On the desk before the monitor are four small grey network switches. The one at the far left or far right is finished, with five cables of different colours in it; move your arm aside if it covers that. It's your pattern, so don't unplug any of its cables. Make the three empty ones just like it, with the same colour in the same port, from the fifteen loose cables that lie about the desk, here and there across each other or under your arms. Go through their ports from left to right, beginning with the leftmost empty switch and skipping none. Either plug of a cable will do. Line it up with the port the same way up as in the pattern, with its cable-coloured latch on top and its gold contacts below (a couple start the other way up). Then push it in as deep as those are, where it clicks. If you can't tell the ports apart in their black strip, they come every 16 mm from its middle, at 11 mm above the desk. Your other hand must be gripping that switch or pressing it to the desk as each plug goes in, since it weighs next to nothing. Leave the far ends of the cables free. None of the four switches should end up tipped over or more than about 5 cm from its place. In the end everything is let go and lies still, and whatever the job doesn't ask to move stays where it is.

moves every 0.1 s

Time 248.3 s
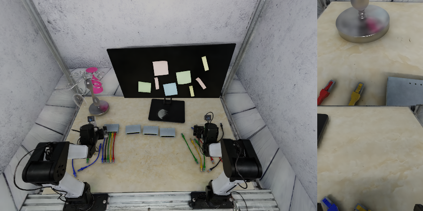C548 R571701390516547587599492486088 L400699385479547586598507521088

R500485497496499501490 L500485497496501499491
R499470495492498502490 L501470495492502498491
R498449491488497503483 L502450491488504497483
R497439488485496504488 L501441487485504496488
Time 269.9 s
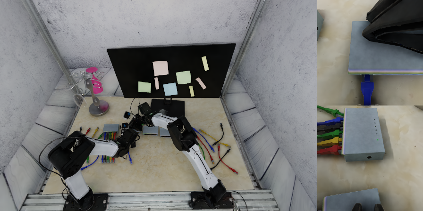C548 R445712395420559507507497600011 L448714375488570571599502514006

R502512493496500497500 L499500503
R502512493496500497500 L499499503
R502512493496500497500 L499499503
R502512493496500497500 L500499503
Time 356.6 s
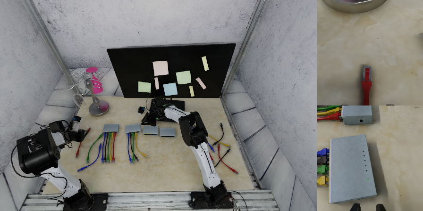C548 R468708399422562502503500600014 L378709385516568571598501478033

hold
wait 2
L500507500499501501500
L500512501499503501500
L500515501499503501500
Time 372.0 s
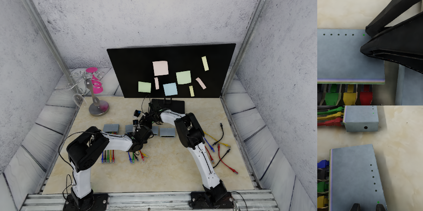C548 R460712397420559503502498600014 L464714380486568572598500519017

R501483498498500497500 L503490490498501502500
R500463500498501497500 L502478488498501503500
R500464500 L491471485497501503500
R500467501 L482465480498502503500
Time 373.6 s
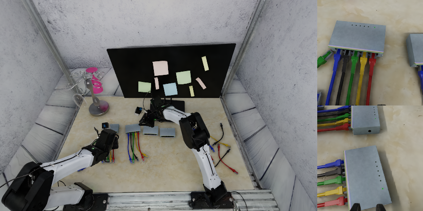C548 R467703394422563504506501600014 L425699365485567573598501519018

R538507501501509500500 L471514474497510501500
R536508501501509500500 L472516475497510501500
R524508501501507500500 L486514481497510501500
R521509502501506500500 L492515482497510501500
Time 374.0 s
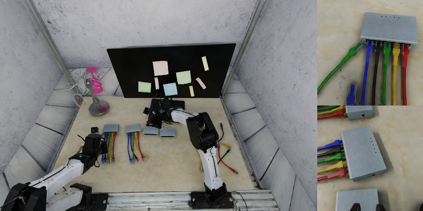C548 R477703394422562510514501599014 L413701360485567573598502518018

R519510502501506500500 L494515484497510500500
R521512500500506499500 L490516483497508500500
R518510501500505499500 L495514485498508500500
R515509502501505499500 L501514487498509499500
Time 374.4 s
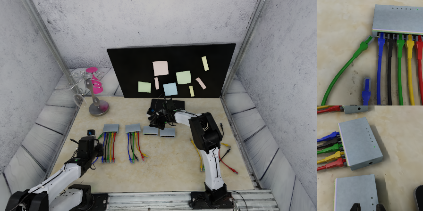C548 R482704394423562513518501598014 L407703357486567573599504516018

R512509501501504499500 L503514488498508499500
R511510500500504499500 L502513489498507499500
R510510501500504499500 L503512490499507499500
R511511501500504499500 L503511490499507499500
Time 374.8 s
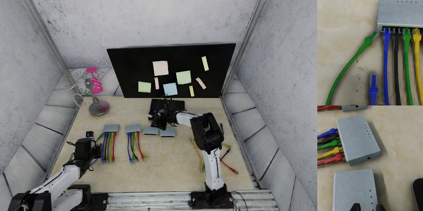C548 R485705393423561515519500598014 L405706356487568572599504514018

R511511500499504499500 L503512490499506499500
R511510500499504499500 L504511490499506499500
R509509500499503498500 L506510491499506498500
R506508500 L507509491499506498500
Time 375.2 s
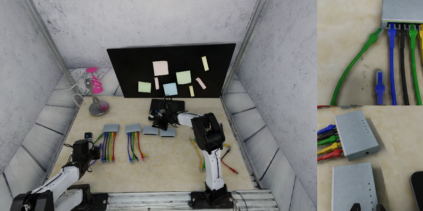C548 R487706394423561516521500598014 L403707355488567573599504513018

R505508500 L509508492499505498500
R504508500 L510508492498505498500
R504508500 L510508492498505498500
R504508500 L510508492498505498500
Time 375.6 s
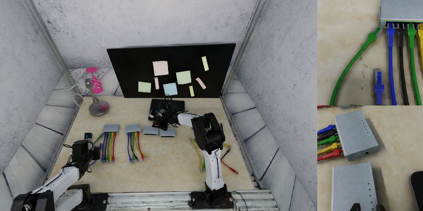C548 R487706394423561516521500598014 L403707355489568573599503511018

R504508500 L508507493498504499500
R504508500 L506504495
R503506501 L504503497
R502504501 L502503497
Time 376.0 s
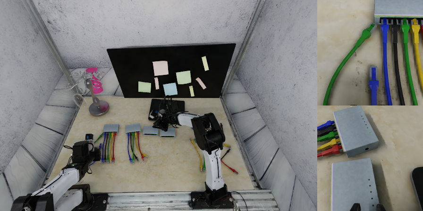C548 R488707393424563517522500598014 L405708354492568573600503509018

R501502501 L501503497
L500502498
hold
hold
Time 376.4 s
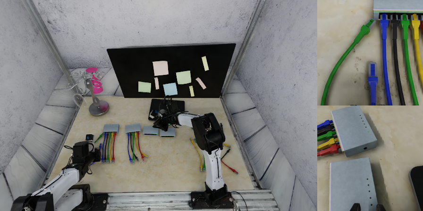C548 R488707394424563518522500597014 L405709353492569572600503509018

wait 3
L500505502
L500510504
L500513505
L500509506
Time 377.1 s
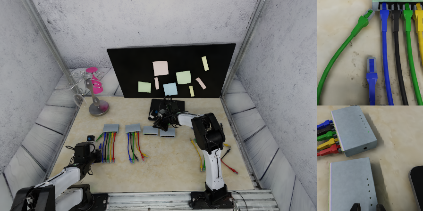C548 R488707394424563518523500597014 L405712353492571570600503508018

L500502507504500500500
L500497510506500500500
L499500509505500500500
L499505507503499500500
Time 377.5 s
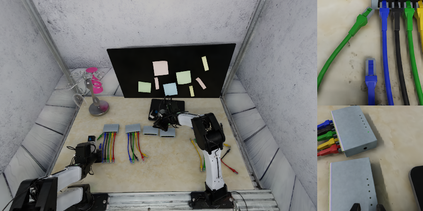C548 R488707394424563518523500597014 L406715354493570571600503508018

L499505506503499500500
L499501507504499500500
L499499505504499500500
L499499503
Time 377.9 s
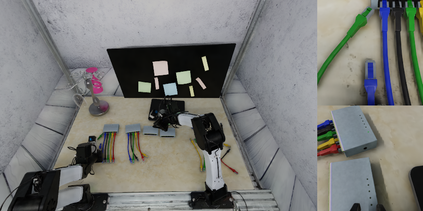C548 R488707394424563518523500597014 L406716355493569572600502508018

L499499502
L499499502
hold
hold
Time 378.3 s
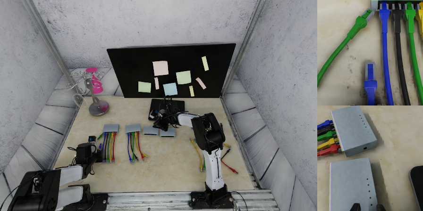C548 R488707394424563518523500597014 L406716355493569572600502508018

hold
hold
hold
L500500499499500500482
